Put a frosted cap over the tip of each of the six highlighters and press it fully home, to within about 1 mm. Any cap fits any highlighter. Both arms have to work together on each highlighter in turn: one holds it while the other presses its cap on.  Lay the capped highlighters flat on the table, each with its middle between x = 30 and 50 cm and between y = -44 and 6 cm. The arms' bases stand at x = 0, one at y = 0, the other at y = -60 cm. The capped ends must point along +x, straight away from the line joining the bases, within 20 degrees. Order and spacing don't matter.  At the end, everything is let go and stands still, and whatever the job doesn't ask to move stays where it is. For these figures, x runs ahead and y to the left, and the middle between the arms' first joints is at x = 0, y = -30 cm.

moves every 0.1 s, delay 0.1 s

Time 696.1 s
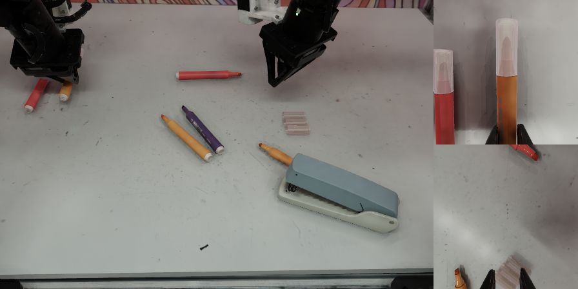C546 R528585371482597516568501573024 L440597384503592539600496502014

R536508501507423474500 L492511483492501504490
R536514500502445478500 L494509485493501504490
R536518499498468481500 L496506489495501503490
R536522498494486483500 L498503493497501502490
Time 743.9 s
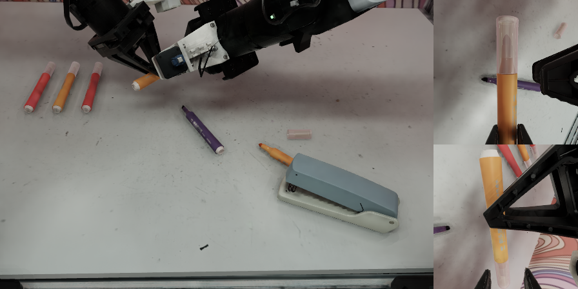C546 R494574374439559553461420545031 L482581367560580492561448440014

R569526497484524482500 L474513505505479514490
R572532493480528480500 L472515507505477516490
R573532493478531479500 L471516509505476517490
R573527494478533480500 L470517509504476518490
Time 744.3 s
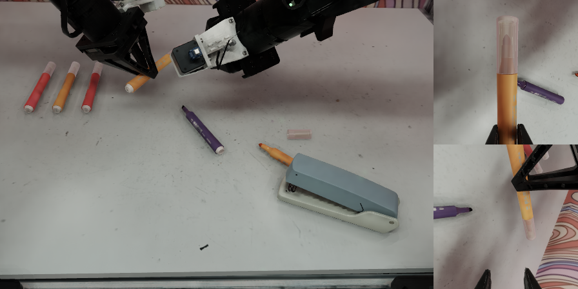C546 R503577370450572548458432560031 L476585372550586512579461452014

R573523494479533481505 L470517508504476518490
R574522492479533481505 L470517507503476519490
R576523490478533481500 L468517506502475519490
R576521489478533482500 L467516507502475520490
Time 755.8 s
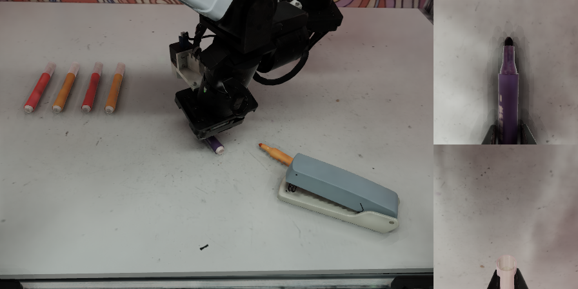C546 R538582386499599511486489598014 L499601356482594528584500554019

L499502499500500501481
L499502499499500501481
L499502499499500501486
L499502499499500500486
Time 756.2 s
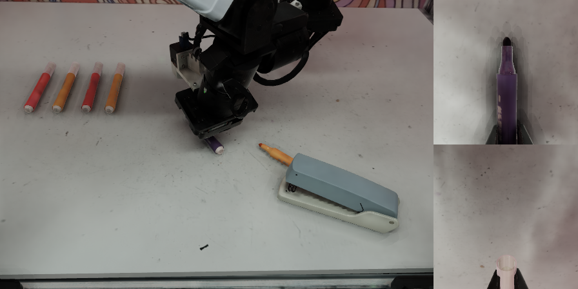C546 R538582386499599511486489598014 L499601356481594529584500554014

L499502499499500500486
L499490499
L499479499
L498471500500504499490
L499465502501507497490
L499464505503514493490
L498465506504519490490
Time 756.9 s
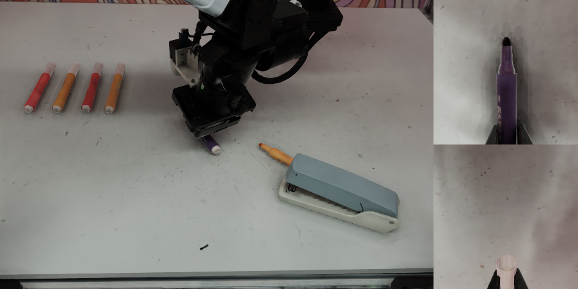C546 R538582386499599511486489598014 L498598355481594529587502548014

L497471506504523489490
L501476510504525487490
L505478512504527485490
L508477512504529484490
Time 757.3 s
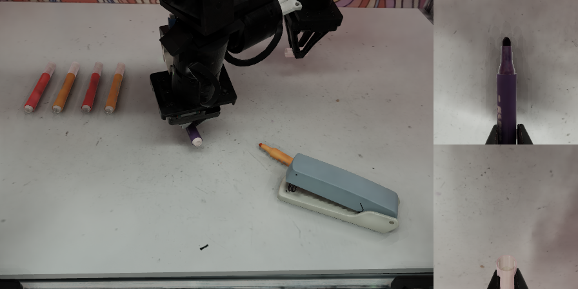C546 R538582386499599511486489598014 L492594354490595531595499532014

L509475513504529483490
L511474513505530482490
R492499501507495501490 L512474512504530482490
R484498502513490502490 L512473511504530482490
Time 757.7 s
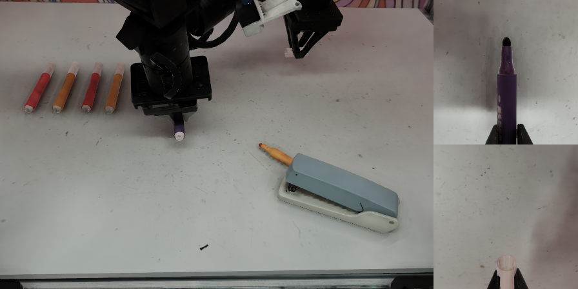C546 R538582386498599512486488598014 L489592356509595529599489505014

R477497502519486504490 L512472511503531482490
R472489505524483505490 L511472510503531481490
R469481511528482507490 L511472509502531481490
R469479516530483509490 L510472507502531481490
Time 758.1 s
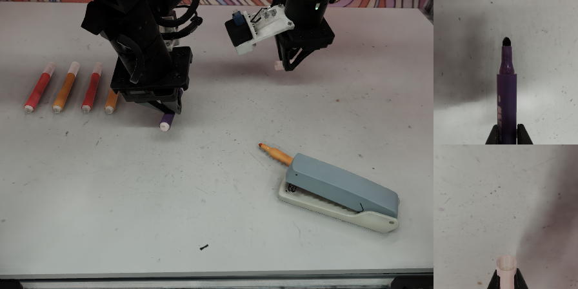C546 R532586383492597523474476594014 L486590358525594521596478482015

R470481517530483510490 L511471506502532482490
R469481517529483510490 L510469505501532482490
R466479517529483512490 L510468506500532482490
R463476516529482514490 L509470506499532482490
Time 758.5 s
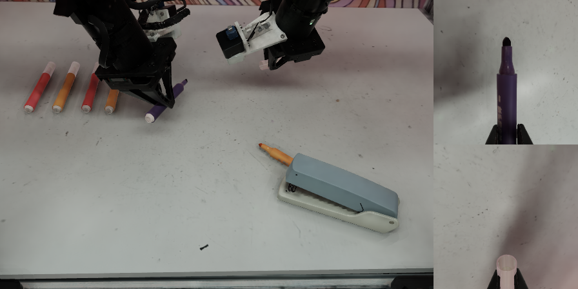C546 R525586384481590539463457582014 L485587360540591510585467460015

R463475515529482515490 L507476503497532484490
R462473515529482517490 L505479499495531485490
R460471512528483517490 L502479501496526486490
R459469509527484517490 L499479502497520487490
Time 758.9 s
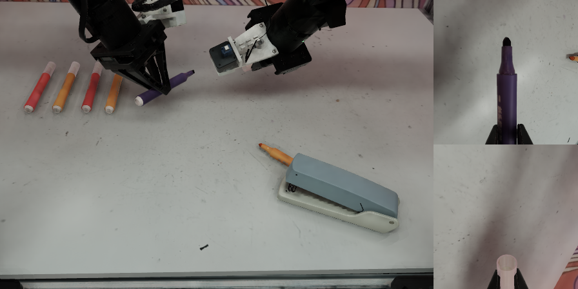C546 R518588385464580549457439567014 L483584362548588493570458442014

R466468507523488514490 L500480501498514489490
R471467504518492511490 L504482499499509490490
R476469501514495509490 L509483499500506491490
R478472498512497507490 L510485500501504491490
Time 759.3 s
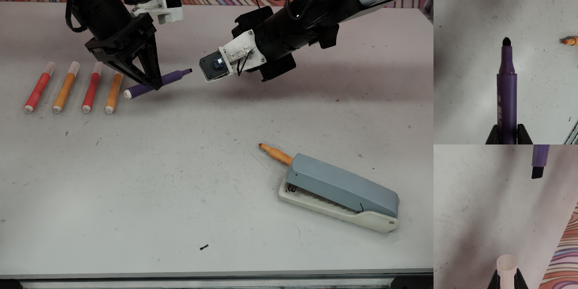C546 R511586385455571553456430557014 L481583362549586486563454437014

R482475496510498506490 L510485503501502492490
R486477496509499505490 L510485504502501492490
R489478498509501505490 L509487504501501493490
R490478499508502505490 L506490503501500495490
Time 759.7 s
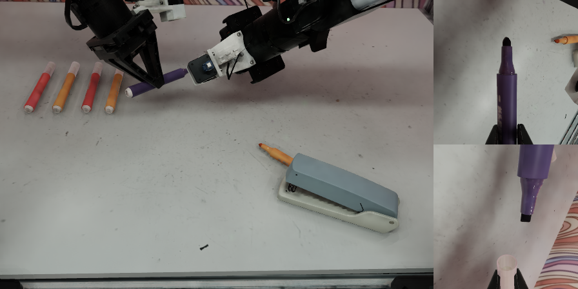C546 R505585382451569553455428553014 L482581362552584485559451436014

R490479499508502505490 L503493503501500496490
R491478500508502506490 L501497502
R494478502508503506490 L500498501
R496479503508503506490
